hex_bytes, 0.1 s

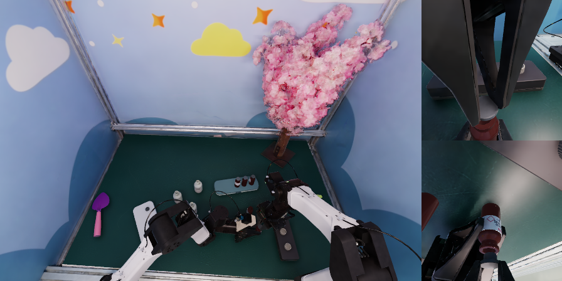R 196 780 273, -31 94 -14, 48 2 -88, 17. L 190 827 275, 99 15 -6, -6 -1 -100, 25. Camera 860, 0 73 68, 100 0 0

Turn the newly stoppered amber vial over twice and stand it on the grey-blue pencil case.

8098018177F07FD800FFF7FF7F87FC800800800FFA
